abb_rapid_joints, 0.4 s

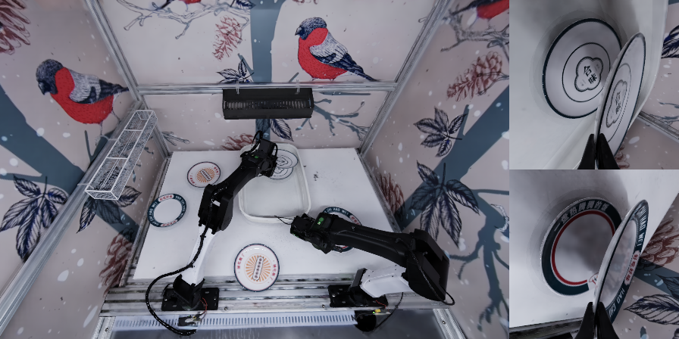R joints 53 80 50 -72 40 14, 190 -231 108, 40 -52 -76, 52 -55 65, 4. L joints -30 138 126 -35 5 -90, 537 -27 120, 55 -39 -74, 64 -38 67, 4. Camera -128 69 889, 64 -1 -77, -2 -100 -1
T_ROB_R: MoveAbsJ [52.7,79.6,50.0,-72.2,40.3,14.2], vmax, fine, tool0;
T_ROB_R: g_MoveTo 4.4;
T_ROB_L: MoveAbsJ [-29.9,137.5,125.8,-35.2,4.6,-90.2], vmax, fine, tool0;
T_ROB_L: g_MoveTo 4.4;

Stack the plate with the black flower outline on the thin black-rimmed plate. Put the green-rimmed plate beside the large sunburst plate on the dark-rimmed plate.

T_ROB_R: MoveAbsJ [52.6,79.6,50.0,-72.3,40.3,14.2], vmax, fine, tool0;
T_ROB_R: g_MoveTo 0.0;
T_ROB_L: MoveAbsJ [-29.9,138.3,125.5,-34.0,0.6,-90.5], vmax, fine, tool0;
T_ROB_L: g_MoveTo 0.0;
